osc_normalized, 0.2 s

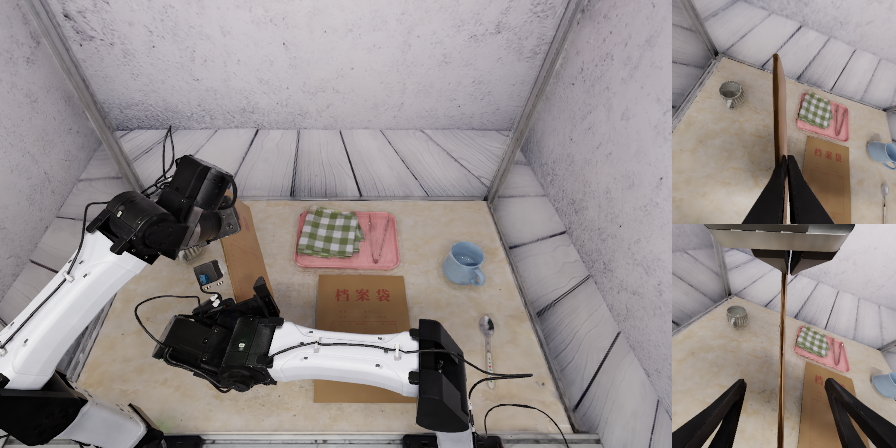R 216 109 288, 92 13 -37, 23 -94 25, 80. L 333 152 360, 73 0 -68, 22 -95 23, 0. Camera -149 -67 880, 67 0 -74, 0 -100 0

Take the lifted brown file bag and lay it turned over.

[0.000, -0.002, -0.002, -0.004, 0.001, 0.000, 0.12, 0.000, 0.000, 0.000, 0.000, 0.000, 0.000, 1.00]
